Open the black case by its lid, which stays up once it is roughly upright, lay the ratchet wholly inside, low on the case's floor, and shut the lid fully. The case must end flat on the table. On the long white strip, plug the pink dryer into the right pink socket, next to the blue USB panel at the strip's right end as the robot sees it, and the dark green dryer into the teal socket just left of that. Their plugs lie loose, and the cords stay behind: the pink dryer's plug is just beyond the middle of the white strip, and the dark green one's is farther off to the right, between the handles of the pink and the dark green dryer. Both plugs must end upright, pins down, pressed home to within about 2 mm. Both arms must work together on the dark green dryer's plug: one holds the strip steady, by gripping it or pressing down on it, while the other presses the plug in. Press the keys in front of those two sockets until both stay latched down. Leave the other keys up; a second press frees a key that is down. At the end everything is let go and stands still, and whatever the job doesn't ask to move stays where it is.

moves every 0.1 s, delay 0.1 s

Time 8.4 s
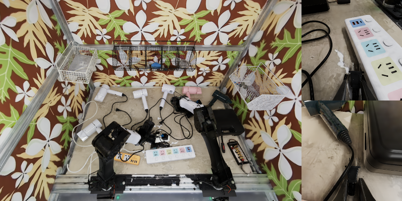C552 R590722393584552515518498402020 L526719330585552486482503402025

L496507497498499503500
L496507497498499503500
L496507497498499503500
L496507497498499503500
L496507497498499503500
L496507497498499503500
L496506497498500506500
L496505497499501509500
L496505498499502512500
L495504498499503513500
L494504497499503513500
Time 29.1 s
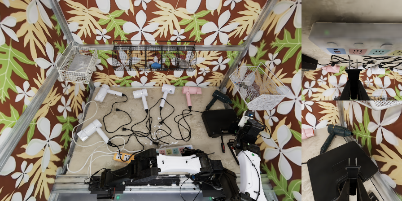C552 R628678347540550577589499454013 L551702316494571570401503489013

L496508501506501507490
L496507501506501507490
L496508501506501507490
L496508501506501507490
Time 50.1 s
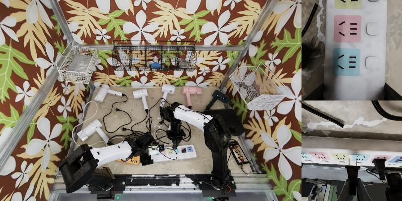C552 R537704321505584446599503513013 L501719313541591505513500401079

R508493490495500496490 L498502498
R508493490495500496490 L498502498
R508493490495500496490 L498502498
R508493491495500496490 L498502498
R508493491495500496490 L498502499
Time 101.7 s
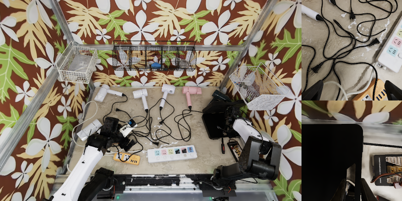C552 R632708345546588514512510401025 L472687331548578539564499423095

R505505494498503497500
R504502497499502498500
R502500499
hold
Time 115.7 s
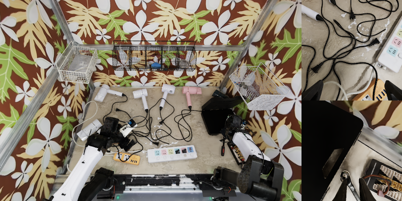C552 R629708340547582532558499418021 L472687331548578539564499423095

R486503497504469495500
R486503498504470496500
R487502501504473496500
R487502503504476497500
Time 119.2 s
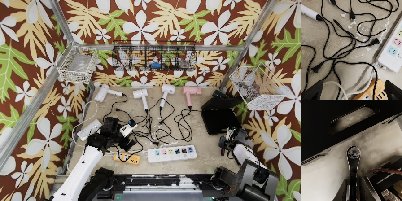C552 R621722333519588543592498461021 L472687331548578539564499423095

R502500506
R501499505
R500499503
R500499503
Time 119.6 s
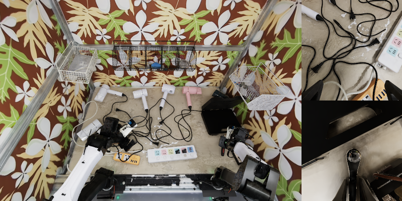C552 R622722334519589542592499462021 L472687331548578539564499423095

R500499503
R500499503
R500499502
hold
hold
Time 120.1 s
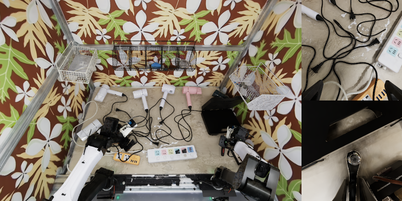C552 R622722335518589542592499462021 L472687331548578539564499423095

hold
hold
R499500499499500500479
R499500500499500500479
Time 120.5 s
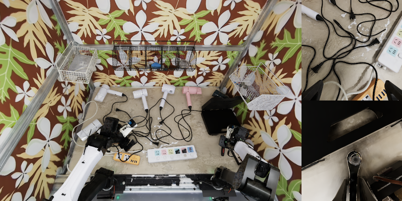C552 R622722335518589542593499462018 L472687331548578539564499423095

R500500500500501500487
R501500499500501500486
R501500499500501500487
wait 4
R500491497
R499483495
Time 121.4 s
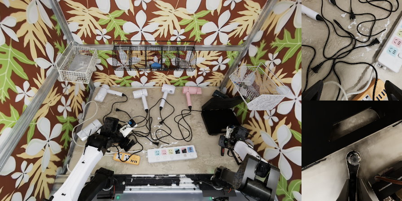C552 R621722335517589541593499463014 L472687331548578539564499423095

R498469495
R500459498
R500454499
R499457496
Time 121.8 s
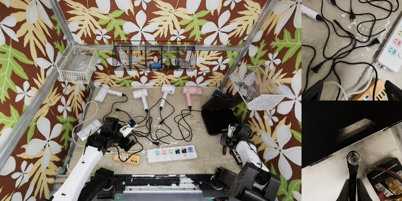C552 R621713335518589542593499463014 L472687331548578539564499423095

R497473493
R497488493
R497498493
R499499496
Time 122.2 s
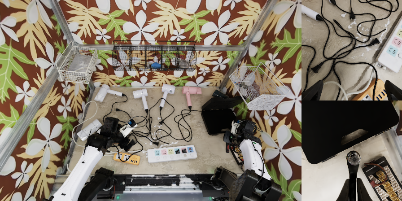C552 R621704334517589541593499463014 L472687331548578539564499423095

R501497500
R502496502
R502496502
R502496502
R502496502
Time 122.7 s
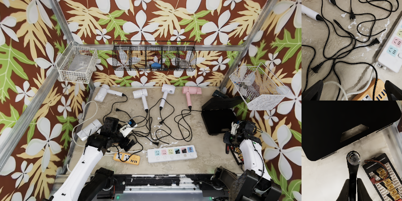C552 R620705333517590540593499462014 L472687331548578539564499423095

R501497503
R500498503
R500498503
R500499502
R500499502
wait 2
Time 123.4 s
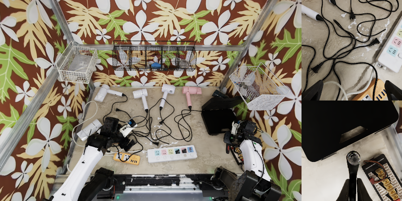C552 R621704333518590541593499462014 L472687331548578539564499423095

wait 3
R505501514501503499490
R510501528503506498490
R514502540504509498490
R518502544505512497490
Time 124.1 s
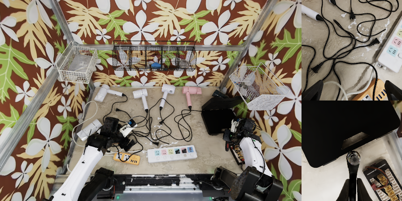C552 R621704338518589542593499462014 L472687331548578539564499423095

R520500545506514496490
R521499545506514495490
R521500545506515495490
R521501545506515495490
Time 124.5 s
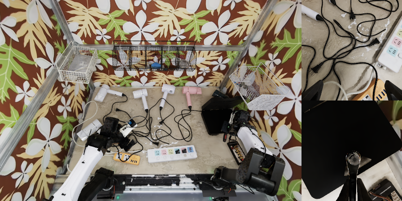C552 R626705353523587543589499454014 L472687331548578539564499423095

R521502544506515495490
R516504543505514496490
R512506540505513496490
R508507532504511497490
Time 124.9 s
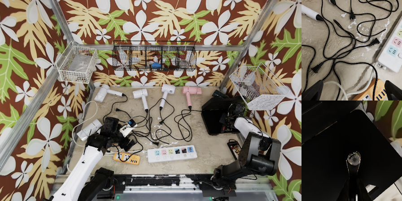C552 R630706367530584545584499446014 L472687331548578539564499423095

R506511523502510497490
R506513517501508497490
R505514514501507498490
R504511510501506498490
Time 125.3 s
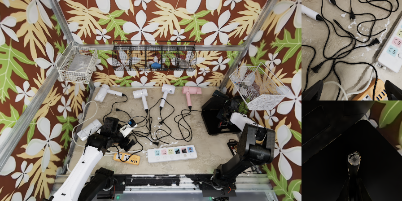C552 R630709375534583545581499441014 L472687331548578539564499423095

R504510508501505498490
R503509507501504498490
R503511507500503498490
R503512506500503498490
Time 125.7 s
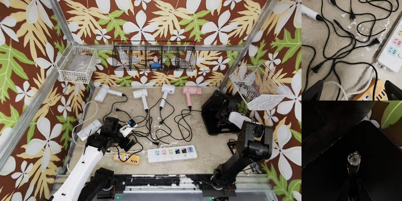C552 R630711378535582545580500440014 L472687331548578539564499423095

R502512506500503498490
R502512505499503498490
R502510503499502498490
R503508502499502498490
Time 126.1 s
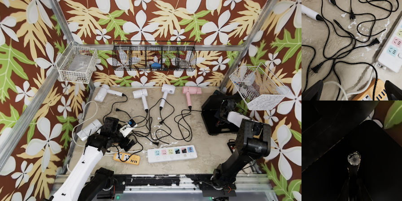C552 R630714380535582545580500440014 L472687331548578539564499423095

R503505501500502498490
R503505500499502498490
R503505500499502498490
R503506499499502498490
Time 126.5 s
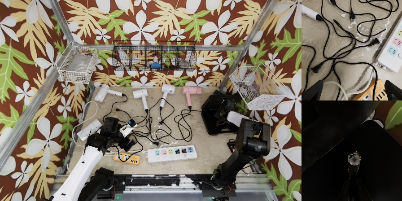C552 R630714380535582545580500440014 L472687331548578539564499423095

R502505499
R501503499
R500502498
R500502498
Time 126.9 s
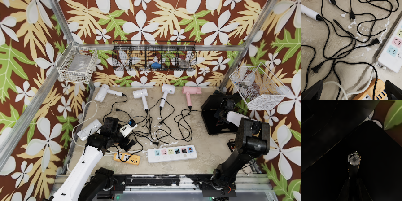C552 R631715380537581545579498439014 L472687331548578539564499423095

R500502498
R500502498
R499502498
R499502498
R500502498
R500502498
R500502498
R500502498
R500502498
R500502498
R499502498
R500502499
hold
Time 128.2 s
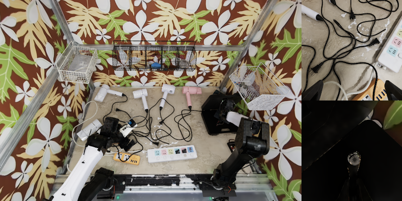C552 R631715380537581544579498438014 L472687331548578539564499423095

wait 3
R500502500
R500505500
R500507500
R500508499
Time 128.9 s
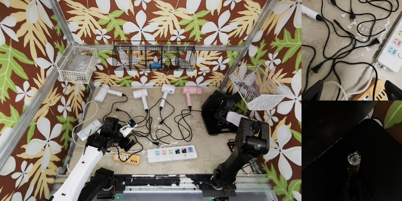C552 R631716380537582544579498438014 L472687331548578539564499423095

R500508500
R500507500
R500507501
R500510500
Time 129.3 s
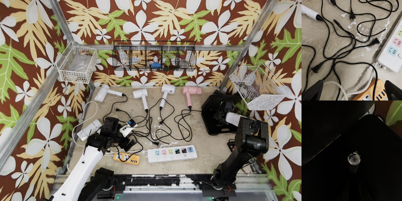C552 R631718380537582544579498438014 L472687331548578539564499423095

R500509499
R500509498
R500500500500500500490
hold
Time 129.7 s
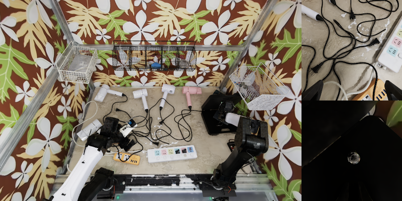C552 R631718380537581546579498438014 L472687331548578539564499423095

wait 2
R500500500500500500514
R500500500500500500513
R500500500500500500511
hold
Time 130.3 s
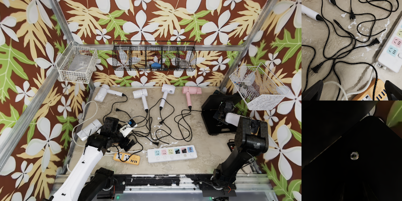C552 R631718381537581546579498438026 L472687331548578539564499423095

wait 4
R498490494
R496479489
R490468481499496500500
R485458475499492500500
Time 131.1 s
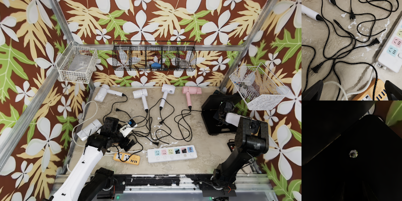C552 R631717379537581545579498438026 L472687331548578539564499423095

R476455469498484501512
R468460465495477502512
R463464463493473503515
R461467462491471503509
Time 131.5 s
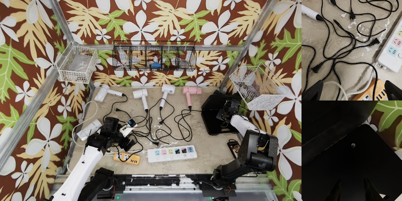C552 R627703373534579550584499445037 L472687331548578539564499423095

R461463476490469503520
R461456490490469503516
R463444509493469503525
R462441516493469503518
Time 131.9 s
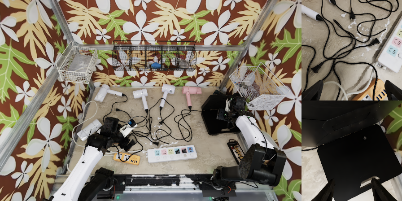C552 R617687368519583553596497471065 L472687331548578539564499423095

R464449519491469504527
R465456519488469504518
R473472519486477504509
R479485517486485503500
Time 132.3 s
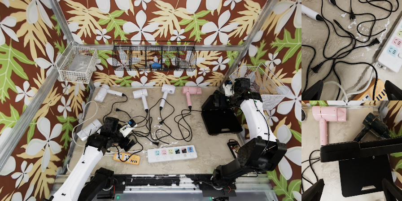C552 R610666380505584554600497497095 L472687331548578539564499423095

R484498511485491503500
R488504501488494503500
R491502500490495503500
R493499500492496502500
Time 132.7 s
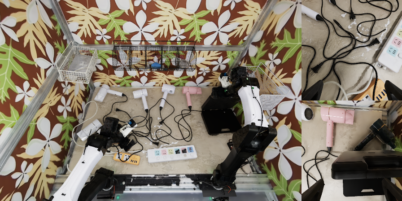C552 R607664387500589546600498505095 L472687331548578539564499423095

R494496506494497502500
R493500505494497502500
R493502502494497502500
R494501501494497501500
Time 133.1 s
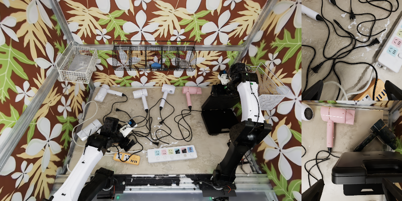C552 R607663391499590543600499505095 L472687331548578539564499423095

R494500501495497501500
R494500502495497501500
R495501500495497501500
R495502498495498501500
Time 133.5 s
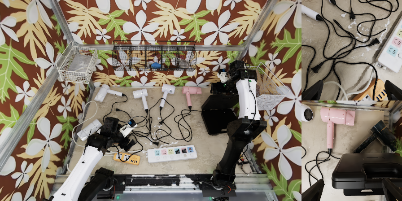C552 R607662394499591541600499506095 L472687331548578539564499423095

R494503494495498501500
R494503493496498501500
R494502494497497501500
R494501495498497501500
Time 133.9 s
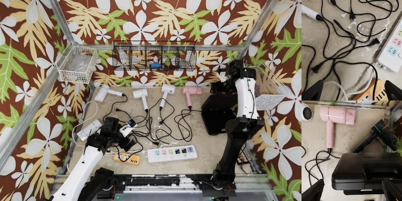C552 R607662394499592539600499506095 L472687331548578539564499423095

R495501495498498501500
R495501496
R496500498
R497500499
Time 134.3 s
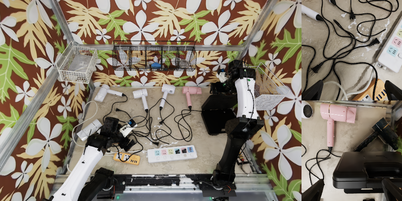C552 R607663393498593537600499507095 L472687331548578539564499423095

R498499499
hold
hold
hold
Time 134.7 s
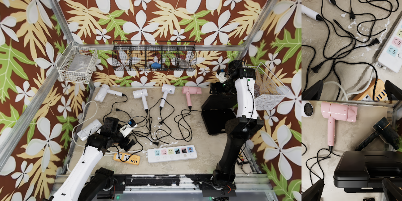C552 R606663393498593537600499507095 L472687331548578539564499423095

hold
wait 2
R500505504500500500500
R500510507499500500500
R500516510498499500500
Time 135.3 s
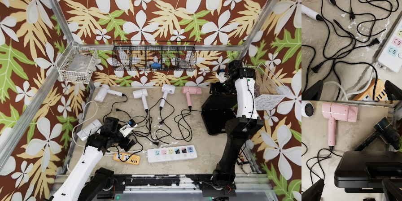C552 R606663393497593537600500508095 L472687331548578539564499423095

R500520511497500500500
R500520510496500500500
R500518508496500500500
R501515506497500500500
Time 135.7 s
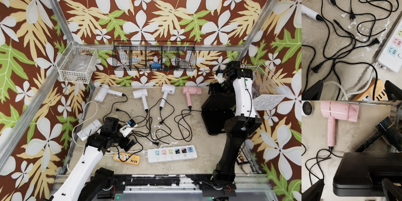C552 R605667395497594534600500508095 L472687331548578539564499423095

R501512504497500500500
R501512504497500499500
R501514504496500499500
R501515503496500499500
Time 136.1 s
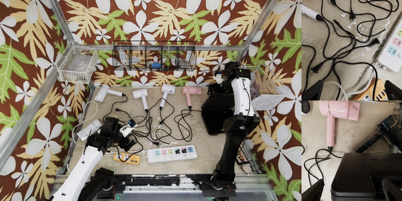C552 R605670396496595532600501509095 L472687331548578539564499423095

R502512502497501499500
R503508501
R503508501
R503508501
R503508501
R503508501
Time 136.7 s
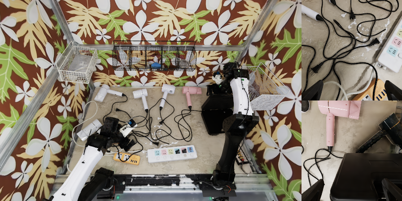C552 R605671396496595531600501509095 L472687331548578539564499423095

R503506501
R502504501
R501504501
R501504501
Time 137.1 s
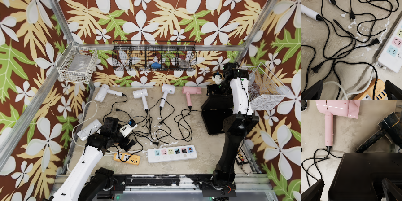C552 R606672397497595530600500509095 L472687331548578539564499423095

R500503500
hold
hold
hold
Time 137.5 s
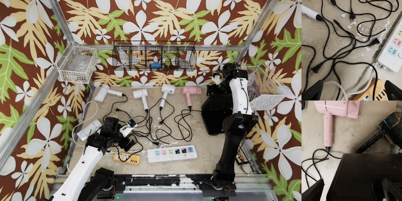C552 R606673397498595530600500509095 L472687331548578539564499423095

hold
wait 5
R500499499499500500495
R500499499499500500495
R500498500500500500495
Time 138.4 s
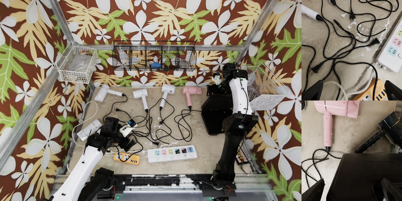C552 R606673397498595530600500508093 L472687331548578539564499423095

R500498501501499500495
R500498501501499500495
R500498501501499500495
R500498501501499500495
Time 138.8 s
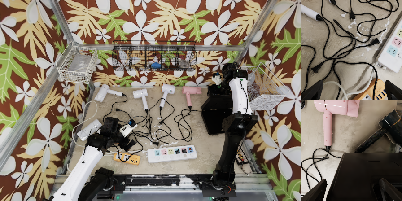C552 R606674397498596529600500508085 L472687331548578539564499423095

R500498501501499500495
R500498501501500500495
R500498501501500500495
R500498501501500500495
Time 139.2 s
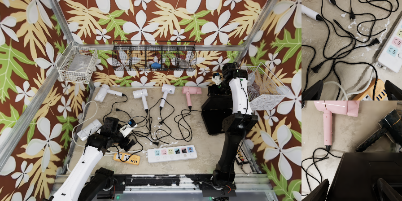C552 R606674396497596528600500508078 L472687331548578539564499423095

R501498501501500500495
R501498501501500500495
R502498501501500500495
R501498501501500500495
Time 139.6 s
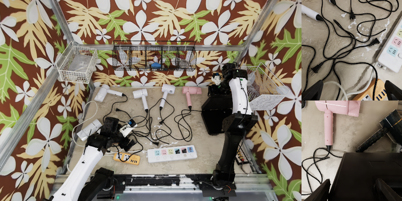C552 R605674396497596528600501508075 L472687331548578539564499423095

R501498501501500500495
R500498501501500500508
hold
hold
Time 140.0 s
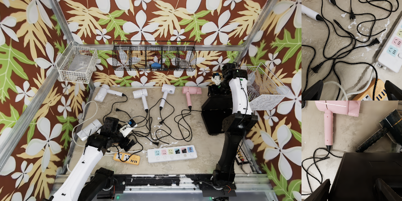C552 R605674396497596528600501508075 L472687331548578539564499423095

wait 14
R501500487503500499500
R503502473505500499500
R503505461508500500500
R504507459510500500500
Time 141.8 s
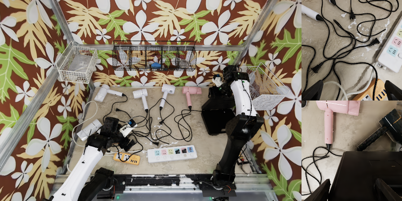C552 R605674394497595531600500509075 L472687331548578539564499423095

R505511462515500501500
R505513464519500501500
R505516464522500501500
R505518467524500501500
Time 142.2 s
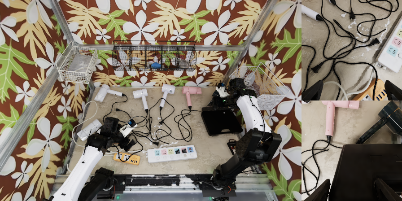C552 R606677377496589546600501509075 L472687331548578539564499423095

R504520471525500501500
R504522473524500501500
R504525476522500501500
R504527476520499500500
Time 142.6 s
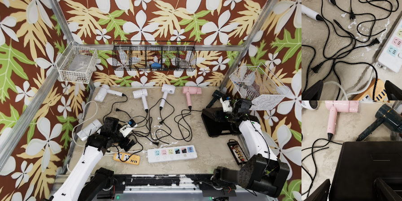C552 R607684365494575566600501508075 L472687331548578539564499423095

R504531478517499500500
R504534478514500500500
R503536481510500499500
R503535484506500499500
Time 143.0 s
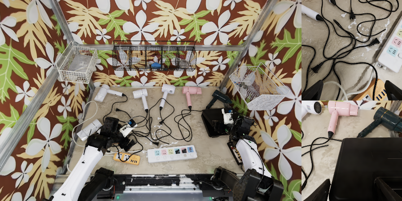C552 R608693357493561579600501508075 L472687331548578539564499423095

R502530488503500499500
R502526491
R502524492
R501521493
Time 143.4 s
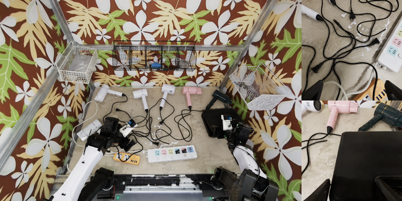C552 R608699354492558581600501508075 L472687331548578539564499423095

R501522493
R501523493
R501524493
R501520493
